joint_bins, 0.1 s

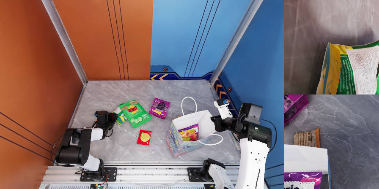R joints -23 50 67 -71 -26 -30, 212 -314 263, 66 19 -72, 28 -96 0, 2. L joints -2 87 24 24 10 -64, 354 262 31, 76 -19 -62, 49 -46 74, 50. Camera -138 51 879, 64 1 -77, 0 -100 -1

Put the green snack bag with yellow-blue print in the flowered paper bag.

128 128 128 128 128 128 0 128 131 130 129 128 128 138
